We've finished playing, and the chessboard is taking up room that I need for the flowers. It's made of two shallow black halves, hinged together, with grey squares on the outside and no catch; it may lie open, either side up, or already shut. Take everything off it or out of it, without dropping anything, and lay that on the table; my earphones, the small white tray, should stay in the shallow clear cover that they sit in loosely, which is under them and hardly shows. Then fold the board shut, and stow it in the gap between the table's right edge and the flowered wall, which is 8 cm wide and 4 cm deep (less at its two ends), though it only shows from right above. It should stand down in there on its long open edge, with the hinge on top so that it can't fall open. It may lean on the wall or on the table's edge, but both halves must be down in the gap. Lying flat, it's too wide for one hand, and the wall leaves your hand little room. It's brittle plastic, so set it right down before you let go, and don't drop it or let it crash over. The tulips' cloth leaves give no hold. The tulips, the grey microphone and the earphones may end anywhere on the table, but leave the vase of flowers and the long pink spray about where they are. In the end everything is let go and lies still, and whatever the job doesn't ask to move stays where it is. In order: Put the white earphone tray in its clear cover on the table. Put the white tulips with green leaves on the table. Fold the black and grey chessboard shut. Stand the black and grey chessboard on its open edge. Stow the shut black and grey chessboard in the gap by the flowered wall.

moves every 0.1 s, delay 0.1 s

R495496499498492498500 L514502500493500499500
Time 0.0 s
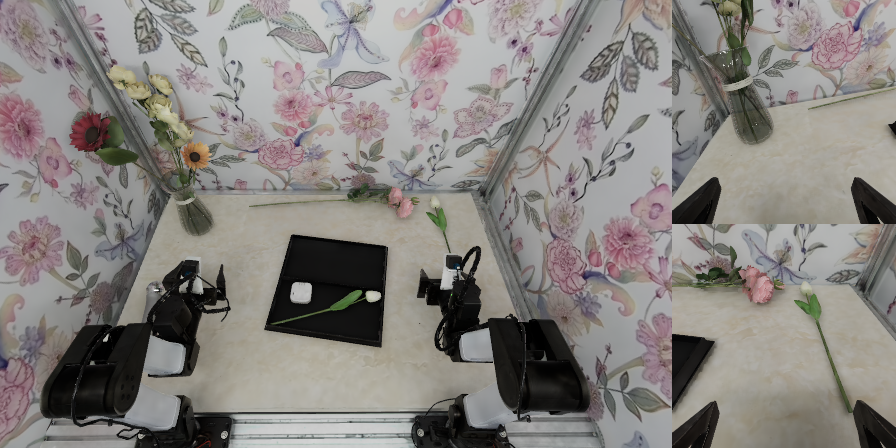C551 R575702367505533594600497496095 L417689365496509600598519502095

R490491498497485496500 L527505499485499498500
R485486498496479495500 L537504499480498497500
R480482499497475494500 L535507501477496496500
R473487498495472494500 L529520499471492497494
R469493495493471493500 L527529495468491498494
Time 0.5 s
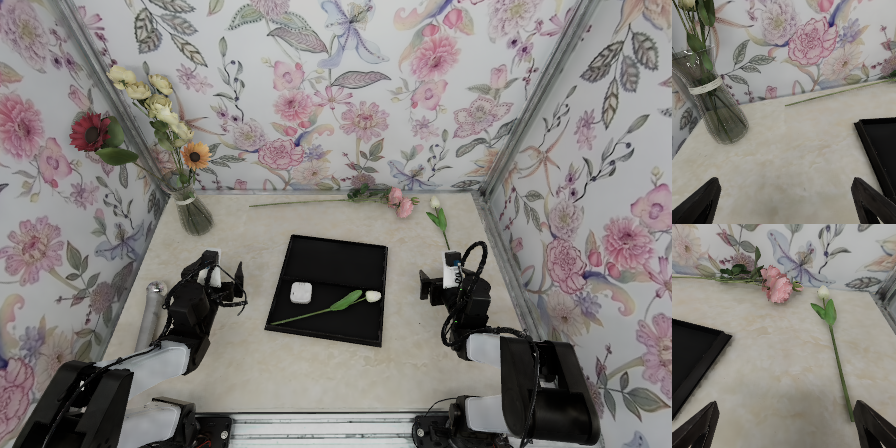C551 R572698367491536593599493513095 L431687365501523597599516495094

R467497493492470493492 L527526493468491498494
R469498492493471493492 L526520492470491498500
R470498491494471494490 L527519492471491498500
R470498490494471494494 L528520491470492498500
R468497490495471494491 L528520489470492499500
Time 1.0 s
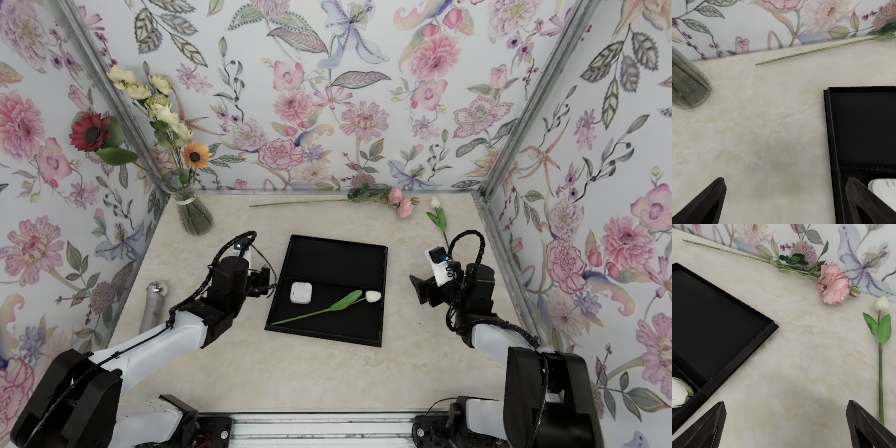C551 R562697365464546581588488545083 L448691365500554584599510493087

R467498489494471494494 L528517489471493499500
R465502488493471494491 L527515488472493499494
R463504486492470494494 L526515487472494499494
R462504484493471495491 L530516486472494498500
R464503484493472495494 L534517485473495497500
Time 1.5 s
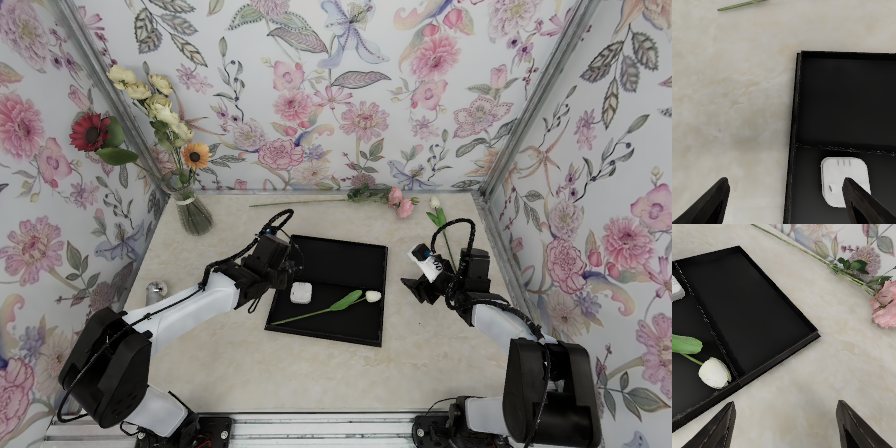C551 R552696364445554564568484571069 L462695365498578562600506495082

R473503485494478497500 L525515485478496498500
R475502487494479497493 L525517485479497498500
R475501486494480497493 L528518486479497499500
R475500488495480498500 L531516489481497499500
R473499486494478498494 L521512489486498499500
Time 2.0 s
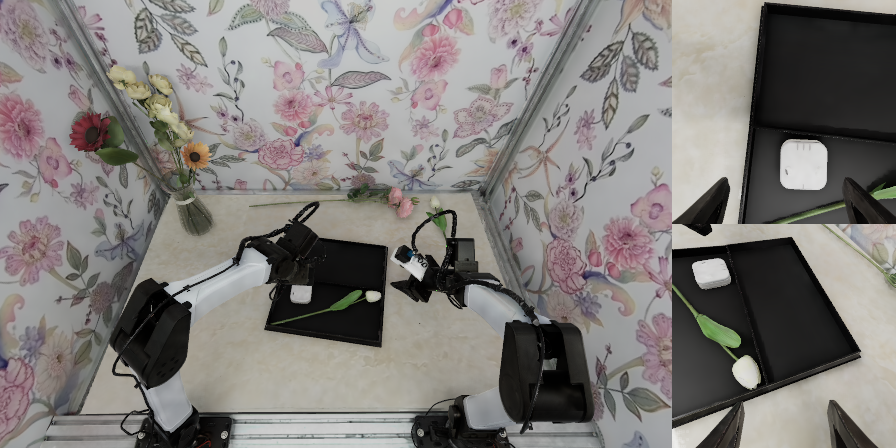C551 R542697361436562545547485587059 L476700364500591542600502497082

R472500485493476497494 L506507488491498500500
R470500485492473496491 L498502491494497501500
R470501482492472496494 L497500495497498501500
R471502480491472496492 L498499497497498500500
R472503477490472496494 L499499498
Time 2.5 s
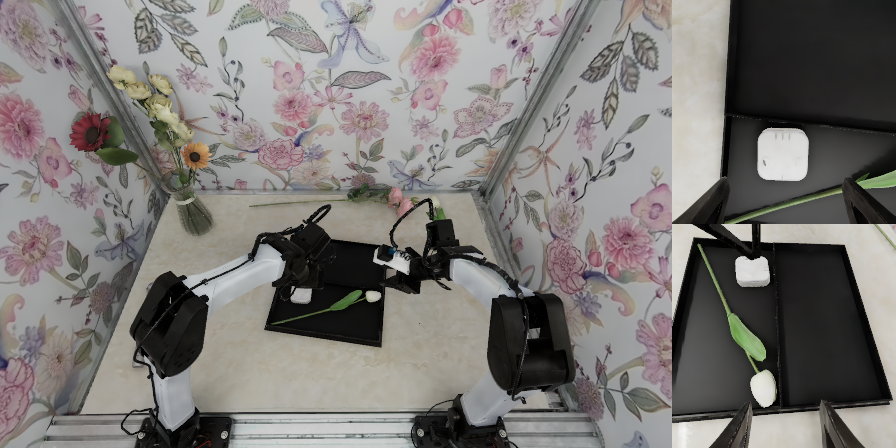C551 R533697360431569523519487597046 L480703361500594534600501497082

R470504477490474497500 L499498499
R471505476490478498500
R473505476491482498500
R479503480492486499500 L498502500
R483502485493488499500 L499502500
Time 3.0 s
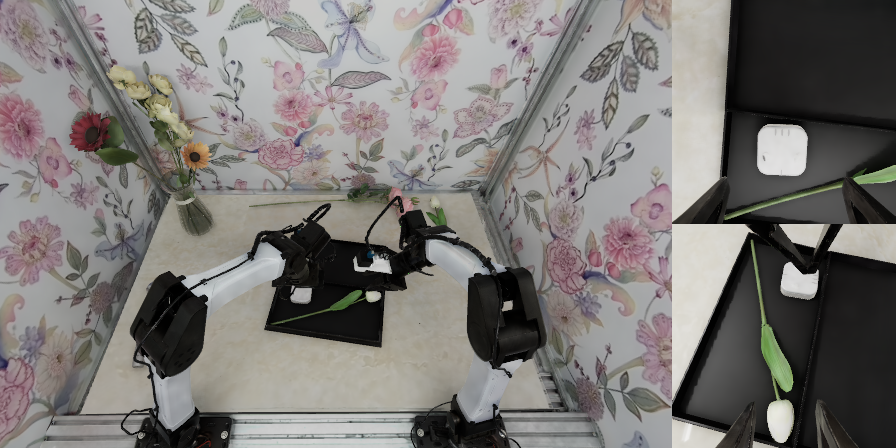C551 R522699356432573499491493599042 L480702360500595532600501498082

R487503488493489499500
R488503488494490499500
R490503487493491498500
R490503487494492498500
R491503488494492498500
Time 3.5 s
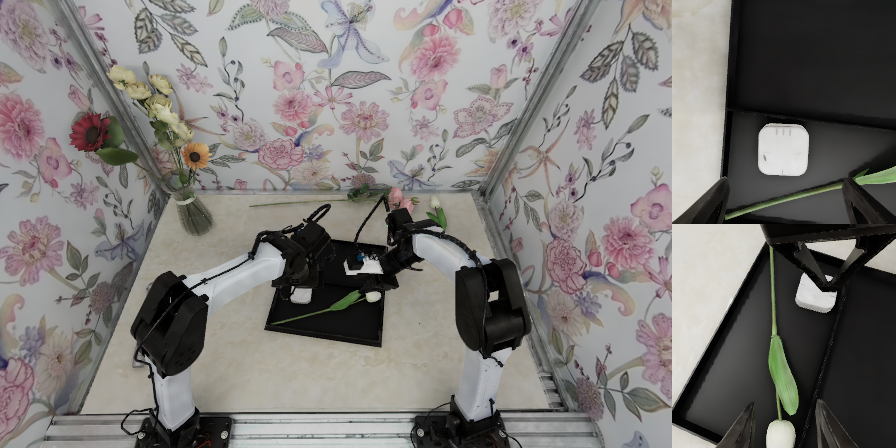C551 R517700355434574490479495598042 L479702360500595532600501498082

R491504488494492498500
R494503489494494498500
R497501490494496499500
R499500490495497499500
R499500491495498499500
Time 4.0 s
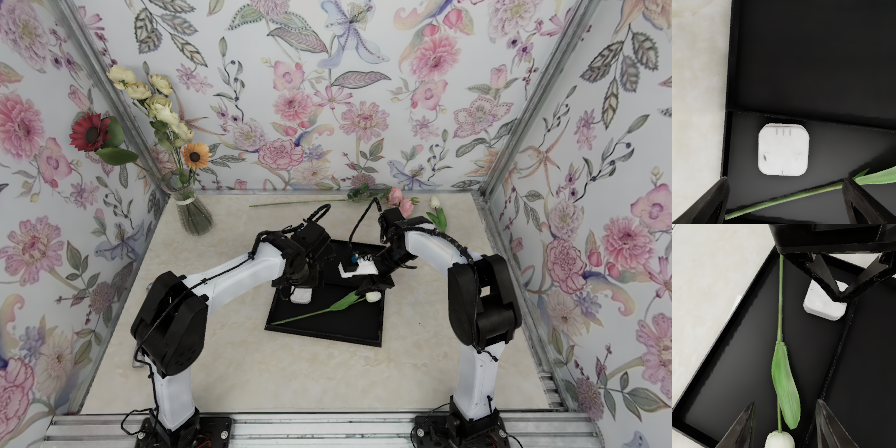C551 R515701354436575485473496596042 L479702360500595532600501498082

R499500492495498499500
R499500493495498499500
R499500493496499499500
R499501494497499500500
R499500496
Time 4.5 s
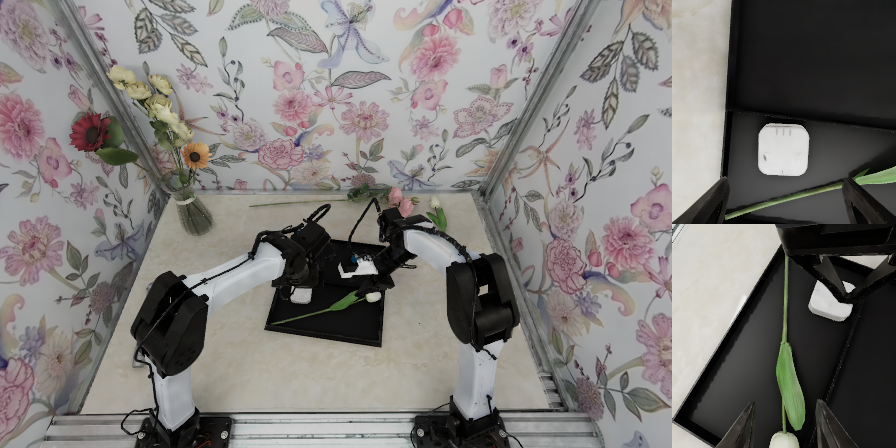C551 R515701353437575482472499596042 L479702360500595532600501498082

R500500498
hold
hold
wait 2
R497514501 L499514501
R495526501 L499526502
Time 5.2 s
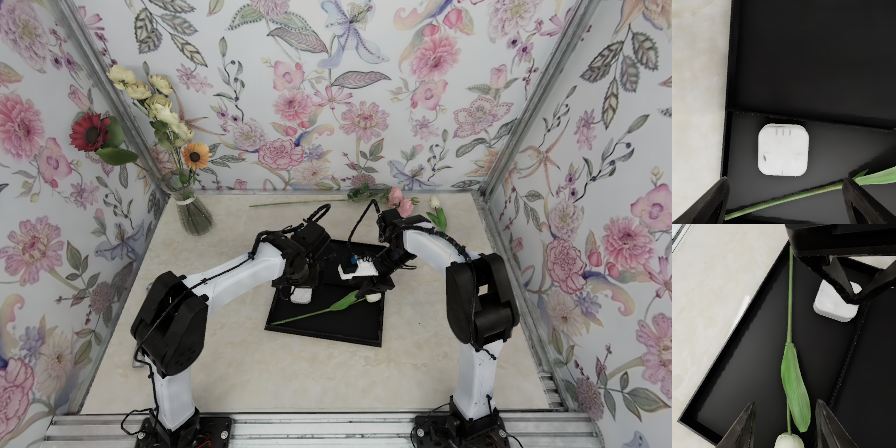C551 R515701352437575481471501596042 L480702360500595532600501498082

R495526500 L498527501
R495527499 L497531499
R494523502 L498526500
R495522502 L498523500
R496521502 L498522499
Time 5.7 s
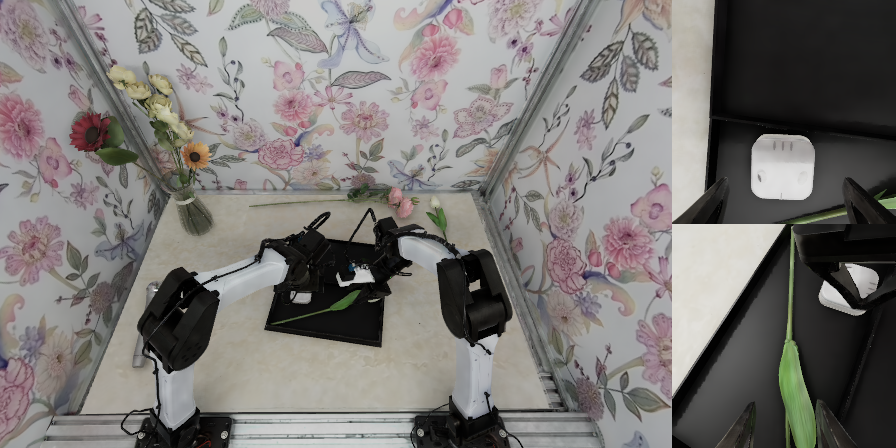C551 R513710352437575480470501596042 L479711361500595532600501499082

R497518501 L498520498
R498514501 L498517498
R498510500 L498513497
R499509499 L498512497
R499510498 L497513497
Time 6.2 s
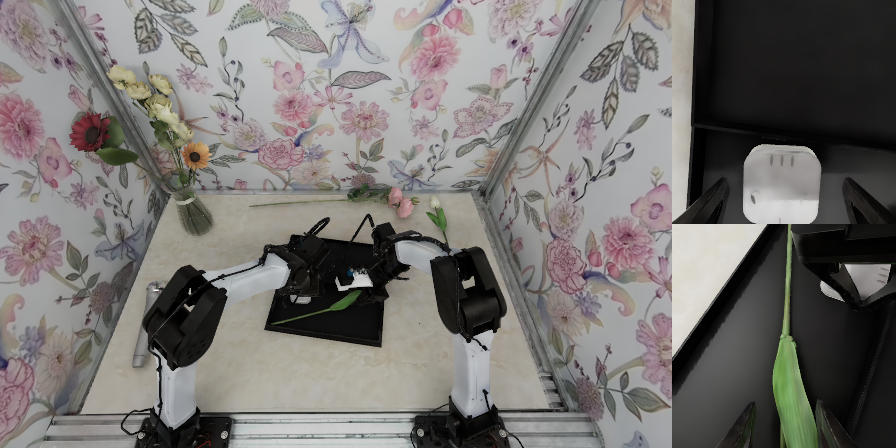C551 R513716353437575481470500596042 L480716362501594533600500499082

R499512498 L497515496
R499513497 L496516495
R499511498 L496514495
R499507498 L496510495
R499504498 L496508495
